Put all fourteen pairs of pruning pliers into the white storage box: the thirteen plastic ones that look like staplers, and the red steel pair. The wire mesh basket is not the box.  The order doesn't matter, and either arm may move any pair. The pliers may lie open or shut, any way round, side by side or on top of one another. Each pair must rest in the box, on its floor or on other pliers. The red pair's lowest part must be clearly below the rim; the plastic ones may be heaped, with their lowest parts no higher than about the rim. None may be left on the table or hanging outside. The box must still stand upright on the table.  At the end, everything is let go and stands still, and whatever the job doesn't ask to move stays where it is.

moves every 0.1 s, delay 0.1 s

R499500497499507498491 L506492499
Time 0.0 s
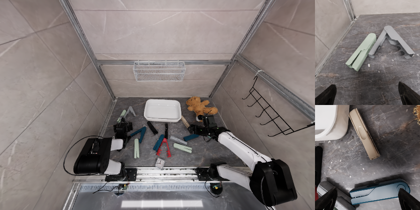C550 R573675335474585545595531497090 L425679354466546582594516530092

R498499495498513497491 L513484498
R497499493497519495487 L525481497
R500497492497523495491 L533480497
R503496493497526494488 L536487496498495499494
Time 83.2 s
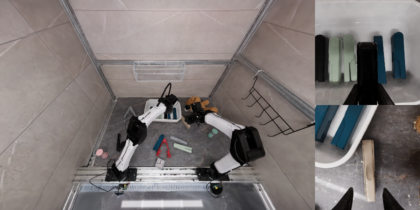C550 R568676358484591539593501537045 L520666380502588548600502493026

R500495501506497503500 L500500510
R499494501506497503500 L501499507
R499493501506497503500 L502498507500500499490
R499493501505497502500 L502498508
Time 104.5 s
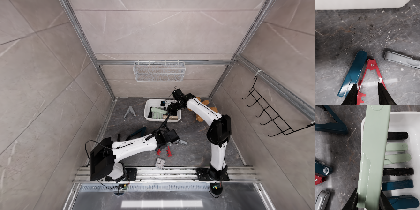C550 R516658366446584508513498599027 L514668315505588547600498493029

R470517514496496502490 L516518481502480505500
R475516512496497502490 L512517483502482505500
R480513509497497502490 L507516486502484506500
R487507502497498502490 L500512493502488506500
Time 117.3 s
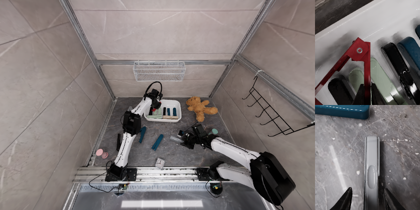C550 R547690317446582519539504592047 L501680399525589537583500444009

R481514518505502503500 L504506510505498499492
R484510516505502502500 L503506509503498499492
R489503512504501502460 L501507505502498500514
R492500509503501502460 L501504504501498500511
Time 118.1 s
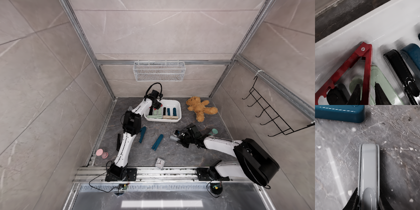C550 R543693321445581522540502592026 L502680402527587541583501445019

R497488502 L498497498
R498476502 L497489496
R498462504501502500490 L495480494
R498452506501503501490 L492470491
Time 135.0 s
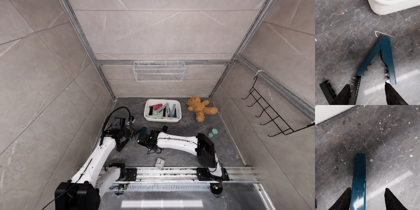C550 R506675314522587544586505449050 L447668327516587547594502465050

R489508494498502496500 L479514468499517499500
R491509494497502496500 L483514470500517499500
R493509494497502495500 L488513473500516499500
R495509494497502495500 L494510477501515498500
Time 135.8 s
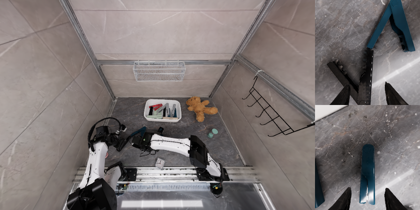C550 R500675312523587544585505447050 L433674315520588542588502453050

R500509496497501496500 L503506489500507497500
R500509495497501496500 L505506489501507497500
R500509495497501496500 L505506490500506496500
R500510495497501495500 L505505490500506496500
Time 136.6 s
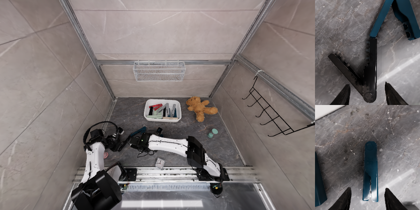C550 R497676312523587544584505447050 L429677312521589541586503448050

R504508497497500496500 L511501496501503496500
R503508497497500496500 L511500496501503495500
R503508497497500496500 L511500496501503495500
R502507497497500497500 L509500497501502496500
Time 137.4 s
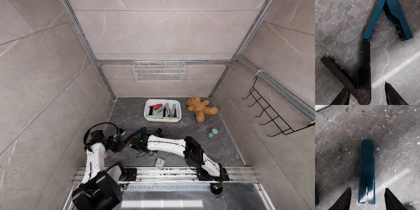C550 R499678311527587542584500446050 L432677311527587541584500446050

hold
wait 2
R501508504500500500510
R502518508500501500510
R504528512500501501505
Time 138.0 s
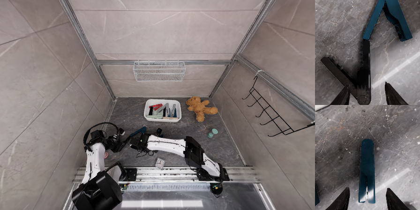C550 R499680311526587542584500446060 L432677311527587541584500446050

R507536515
R507536516
R504532516
R500525513501499503500
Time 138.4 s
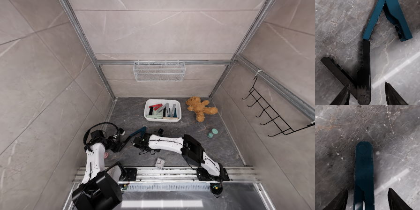C550 R502689315528587540584498445060 L432677311527587541584500446050

R499520510501499503500
R498513507501499502460
R499510505501500501460
R500508503501500501460
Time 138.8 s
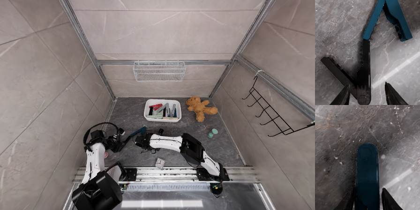C550 R502691316526587541584500446029 L432677311527587541584500446050

R500508503501500500471
R500508503501500500472
R500508503501500500472
R501495502
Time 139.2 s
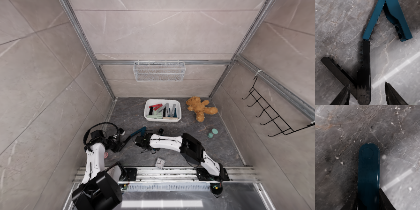C550 R502691317526587541584500446029 L432677311527587541584500446050

R501483502
R501471509500497500490
R501460516500494500490
R501453522501486500490
R501449524501479501490
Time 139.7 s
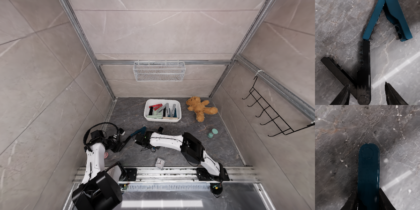C550 R502688320526588541586498450029 L432677311527587541584500446050

R500446524502474501490
R498448525503472502490
R497453525503470502490
R497458525503470501490
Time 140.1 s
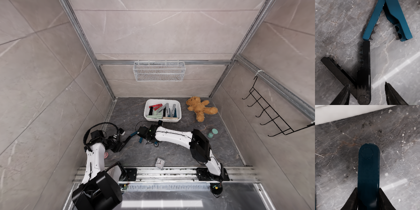C550 R503677328515588545596498472029 L432677311527587541584500446050

R495460524502469502490
R493459522502469503490
R491460521502469504490
R491459521502469504490
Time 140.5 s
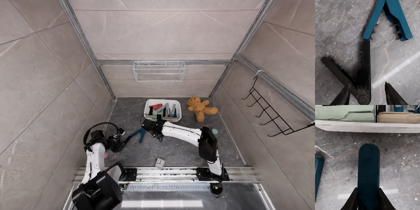C550 R504670335504589546600496499029 L431677311526587541584500446050

R490461522502468505490
R490462522502468505490
R490463523502468506490
R488463523503468506490
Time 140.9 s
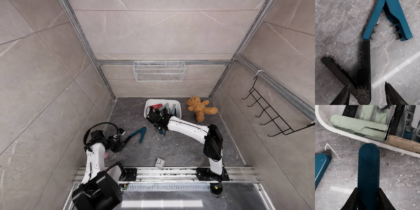C550 R505665344492590542595495529029 L431677311526587541584500446050

R486463525503467507490
R484461528504467509490
R483465530505467509490
R484473530504467508490
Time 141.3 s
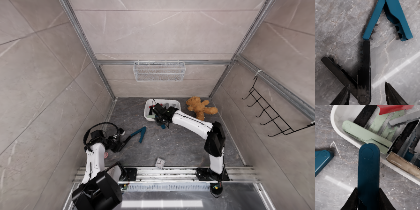C550 R506660352480591537586498551029 L431677311526587541584500446050

R483484528503467507490
R483493527502467506490
R485499526502466505490
R486500525502466505490
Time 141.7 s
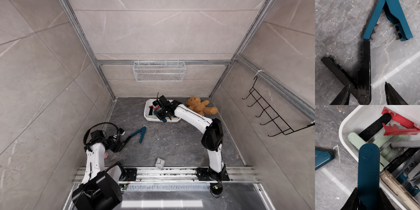C550 R505661362469590530569499573029 L431677311526587541584500446050

R486500523502467506490
R487499518502470506490
R488498512501474505490
R488497507501478505490
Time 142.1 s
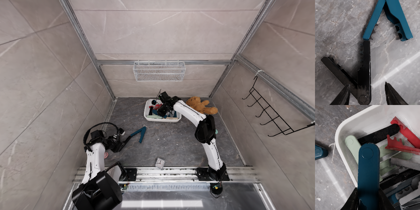C550 R505666371462590521548500588029 L431677311526587541584500446050

R489495505501482505490
R490494502500485505490
R492493503500488505490
R492493503500489505490
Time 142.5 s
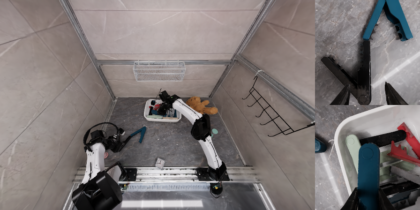C550 R503669374459590515535500594029 L431677311526587541584500446050

R493494503500490505490
R493494503500491505490
R493494501500492505490
R493491499500494505490
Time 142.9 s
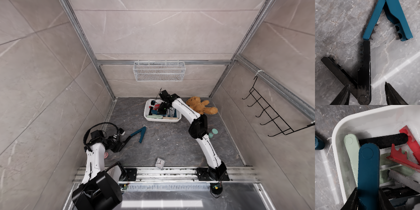C550 R503671376458590512529500596029 L431677311526587541584500446050

R493489498500496505490
R492487498500497506490
R492487499500497506490
R492487499500498506490
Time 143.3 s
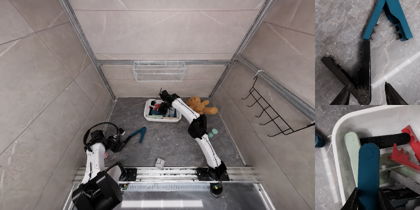C550 R503671376457590510526501596029 L431677311526587541584500446050

R493489499501498505490
R496494499500499503490
R498496500
R499496500
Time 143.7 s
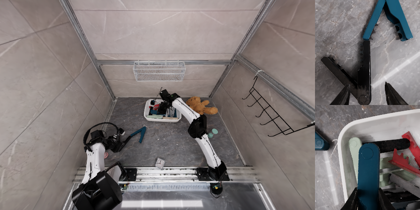C550 R502669375454588509525503597029 L431677311526587541584500446050

R499496501
R500497501
R500497501
R500497501
R500497501
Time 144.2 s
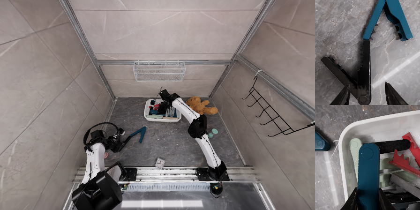C550 R501669375453588509525503597029 L431677311526587541584500446050

R500498501
R500498500
R500498500
R500498500
R501498500
R501498500
R501498500
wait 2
R497502499 L501509505
R493505497500502500490 L503518509
R493510497 L506528514
R495513499501503500490 L507532517499501501500
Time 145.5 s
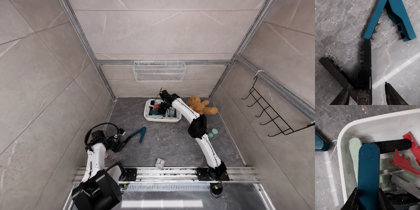C550 R502672375454589509526504596029 L433683312528588539584498445050

R494509500502502500490 L506530520
R493506502503501501490 L503526522502499502500
R493501503504501502490 L501519520503498502500
R494501501503500501490 L502518513
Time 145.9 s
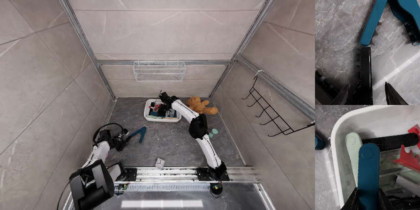C550 R502676375454589510527503596029 L435691316528588538583498445050

R495500500502500501514 L499508512503498502460
R495500500501500500511 L499503509502499502460
R495501499501500500510 L499502505501500501468
R496500498 L501502503500500500472
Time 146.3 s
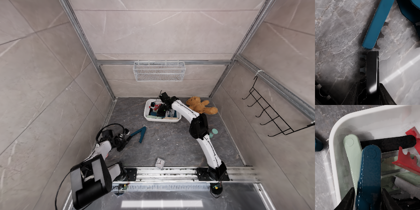C550 R501676376454588511527502596040 L435693318526588541584500446029

R496501498 L501502502500500500472
R497501497 L501502502500500500472
R499493496 L502490501
R502486496 L502478501
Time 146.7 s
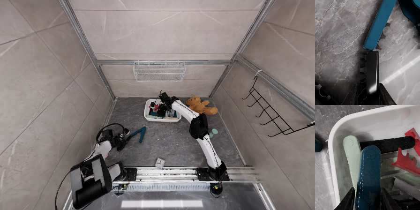C550 R501676376454588512527501596040 L435693318525588541584500447029

R505476496 L505465503
R508468496 L506454506501501500490
R515465496 L515455508500502499490
R522468495 L521460507498502498490
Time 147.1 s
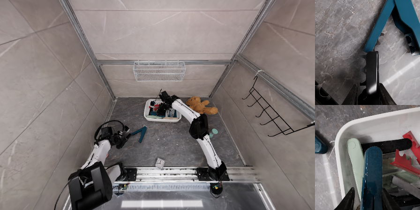C550 R501669375453588512527501596040 L437681322526586544583503444029

R529476495498502499500 L528467507496502498490
R534483497498503499500 L529470510497500498490
R538493497497504499500 L530472514498499499490
R537498497497504499500 L529474517499498499490
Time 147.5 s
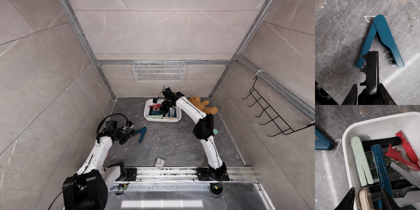C550 R511661373455588513531502595040 L449672326530586540579501438029

R534498499499504500500 L529477519499498499490
R531496501501503501500 L529479521500498499490
R531496502502503501507 L529480523500498500490
R531496503502504502507 L530479526502499500490
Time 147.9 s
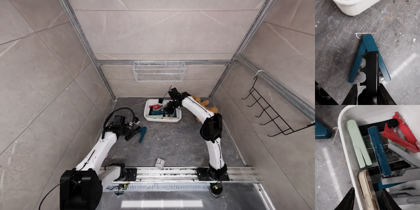C550 R520661371457589514536503593043 L458668330532587537577499436029

R531498504502504502510 L531478528503499500490
R531500504501504502506 L531477529504499499490
R531500504501504502509 L532477530505499499490
R530500502501504502506 L532477530505500499490
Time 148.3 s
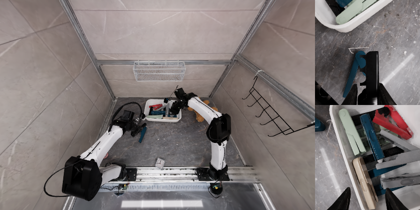C550 R531661371458589518541502591055 L470664337533587536575499434029

R530501501501504502509 L533477530505500499490
R530500501501503502506 L533476530505500499490
R530500502501503502509 L533476530505501498490
R531501502501504502506 L533476530505501498490
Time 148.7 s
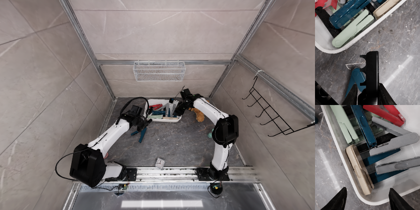C550 R541661371459589521547501588066 L481660344535586536572499431029

R531502501500504502509 L534477529504501498490
R530502500500504502506 L535479528504502499490
R530501501501503502508 L535481526503502499490
R530501500501503502505 L534484524502502500490
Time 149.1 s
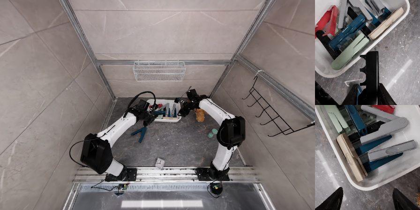C550 R553661371460589524553501585078 L495655354539584537569500428029

R530501500500503502500 L534487523502502500490
R530502500500504502500 L534489523502502500490
R530503499500504502500 L534491523501502499490
R531503498500503501500 L534493524501502499490
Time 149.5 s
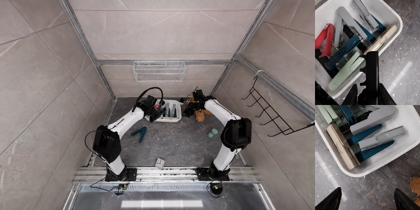C550 R562661370461588526558501581079 L505654360541584536567500425029

R531502499500503501500 L534495524501502499490
R530502499500503502500 L535498523501502500490
R530503498500503502500 L535501522501502500490
R530504497500503502500 L535502522502502500490
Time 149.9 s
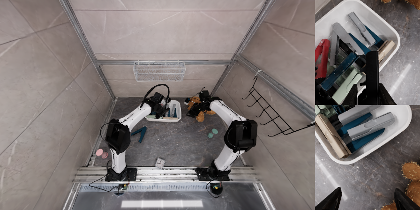C550 R573662370463588529563501577079 L519655369543583535564500423029

R530503498500502502500 L534505522502502500490
R530503498500502502500 L533507522501502500490
R528503498500502502500 L531508521501502500490
R524503496 L526508517
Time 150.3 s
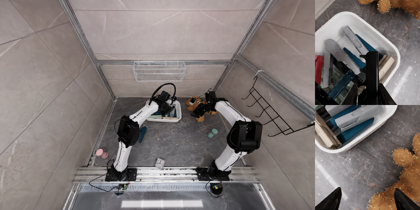C550 R584662370465588532567500574079 L530659376545582535561500421029

R519503496499500502500 L521506513501501500490
R511502497 L512502508
R508503496498499502500 L510500507
R508503495498499502500 L509500507501500500490
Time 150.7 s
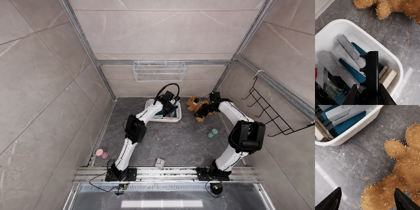C550 R588662370466588533568499573079 L535662378546582534560500420029

R509503495498500502500 L511500508
R509503495498500503500 L510502507
R507503495498500503500 L508502505500501501490
R506503495498499503500 L507501505
